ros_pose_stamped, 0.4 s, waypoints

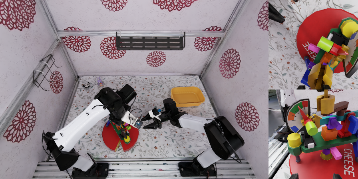R 212 -3 159, -27 95 -17, 96 27 0, 40. L 198 112 252, 18 -13 -98, -82 53 -22, 20. Camera -129 61 885, 64 -1 -77, -1 -100 0
right_pose: {position: {x: 0.2118, y: -0.0030, z: 0.1594}, orientation: {x: -0.460, y: -0.610, z: -0.390, w: 0.513}}
right_gripper: {position: 0.0405}
left_pose: {position: {x: 0.1977, y: 0.1123, z: 0.2517}, orientation: {x: -0.474, y: 0.874, z: -0.099, w: 0.047}}
left_gripper: {position: 0.0198}

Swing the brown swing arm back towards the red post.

right_pose: {position: {x: 0.2117, y: -0.0030, z: 0.1595}, orientation: {x: -0.460, y: -0.611, z: -0.391, w: 0.512}}
right_gripper: {position: 0.0399}
left_pose: {position: {x: 0.2269, y: 0.1045, z: 0.2475}, orientation: {x: -0.717, y: 0.690, z: -0.104, w: 0.010}}
left_gripper: {position: 0.0195}
